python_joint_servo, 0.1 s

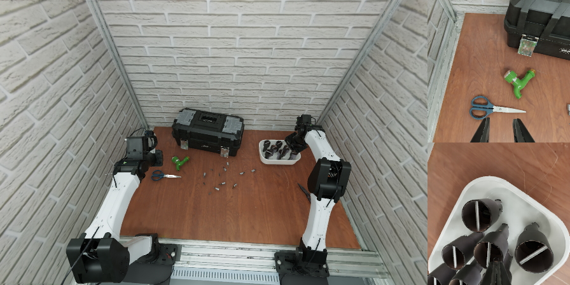R joints -5 130 119 -57 0 52, 532 -351 112, 37 -3 -93, -79 -54 -30, 4. L joints 5 69 62 -37 0 1, 349 333 234, 71 6 -70, 7 -100 -1, 21. Camera -93 37 870, 64 5 -77, 6 -100 -1
right.servo_j([-0.083, 2.266, 2.077, -0.992, -0.007, 0.913])
right.gripper.move(0.004)
left.servo_j([0.086, 1.203, 1.088, -0.650, -0.004, 0.009])
left.gripper.move(0.021)

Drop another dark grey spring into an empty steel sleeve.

right.servo_j([-0.074, 2.258, 2.063, -0.957, -0.007, 0.931])
right.gripper.move(0.000)
